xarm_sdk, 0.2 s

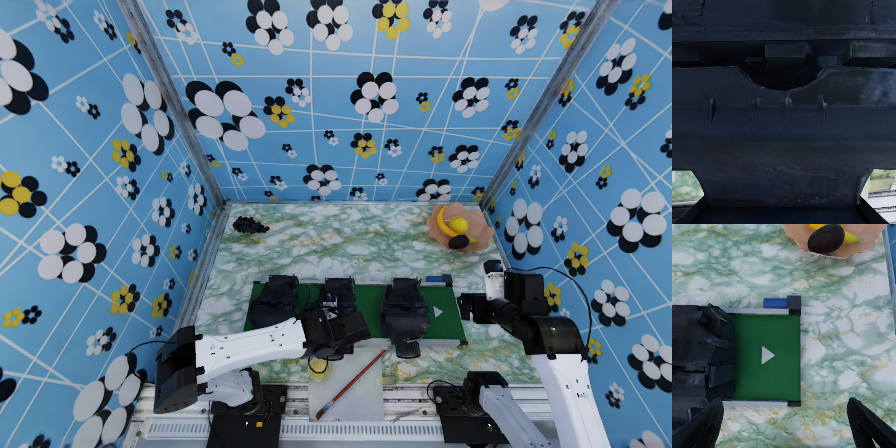R 199 -304 220, 59 1 -81, 0 -100 0, 91. L 132 81 125, 32 -8 -94, -3 -100 7, 77. Camera -105 70 923, 62 0 -78, 1 -100 0
right.set_servo_cartesian([198.7, -304.5, 219.6, -179.7, -35.9, 0.1])
right.set_gripper_position(837)
left.set_servo_cartesian([131.6, 80.5, 125.0, 175.5, -18.8, 0.0])
left.set_gripper_position(704)

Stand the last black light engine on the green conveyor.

right.set_servo_cartesian([198.7, -304.3, 219.5, -179.7, -35.9, 0.1])
right.set_gripper_position(850)
left.set_servo_cartesian([141.9, 78.5, 130.3, 172.7, -23.7, 2.5])
left.set_gripper_position(327)
